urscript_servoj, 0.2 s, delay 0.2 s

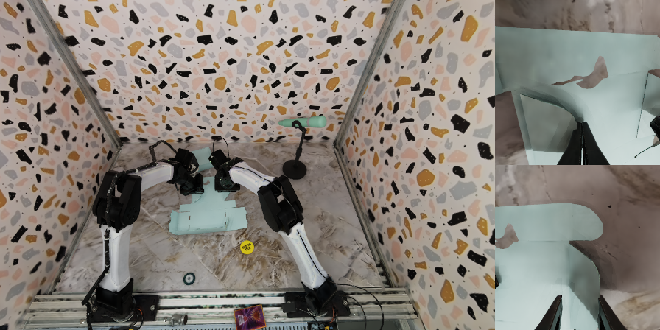R joints 37 136 112 -47 4 33, 441 3 33, 32 13 -94, 7 -99 -11, 32. L joints -17 126 90 -36 18 -26, 442 113 16, 19 -40 -90, 7 -91 42, 0. Camera -142 -67 858, 66 -3 -75, -2 -100 1
servoj([0.6376, 2.3810, 1.9593, -0.8148, 0.0704, 0.5686]) # right
rq_move(166) # right
servoj([-0.3025, 2.2076, 1.5641, -0.6203, 0.3210, -0.4615]) # left
rq_move(255) # left

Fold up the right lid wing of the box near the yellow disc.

servoj([0.6447, 2.3728, 1.9578, -0.7996, 0.0496, 0.5703]) # right
rq_move(168) # right
servoj([-0.3093, 2.2241, 1.5498, -0.5876, 0.3141, -0.4652]) # left
